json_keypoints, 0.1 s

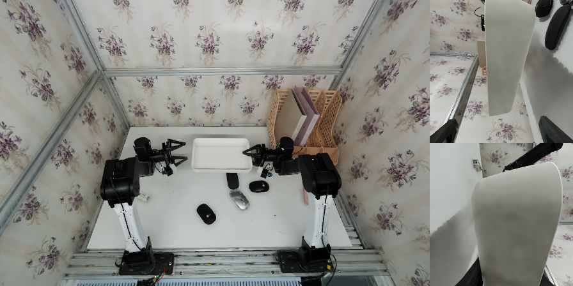R 412 -99 156, 0 100 0, 1 0 100, 41. L 429 185 168, 20 -98 -1, -9 -1 -100, 89. Camera -127 49 895, 64 -1 -77, -1 -100 0
{"right": {"points": [411.5, -219.2, 155.7, 411.4, -99.2, 125.3, 412.0, -99.2, 186.4]}, "left": {"points": [405.1, 302.5, 168.9, 423.8, 184.4, 113.3, 434.1, 185.3, 222.0]}}

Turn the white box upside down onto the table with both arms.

{"right": {"points": [411.4, -219.2, 155.7, 411.4, -99.2, 132.0, 411.9, -99.2, 179.7]}, "left": {"points": [417.8, 273.6, 154.5, 429.0, 153.9, 100.2, 430.4, 154.4, 209.6]}}
